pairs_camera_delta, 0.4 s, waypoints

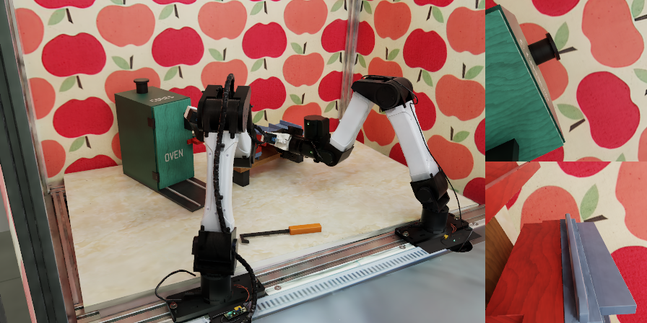R 100 -76 1465, -67 -23 71, 24 -97 -9, 30. L -121 -149 1264, -72 -47 50, 39 -88 -27, 92. Camera 632, 0 -92 -40

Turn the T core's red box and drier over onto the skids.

R: position x=+0 y=-29 z=-13 rotation rx=-31.9 ry=-14.1 rz=+36.5 grip=-16 | L: position x=+0 y=+0 z=+0 grip=+1
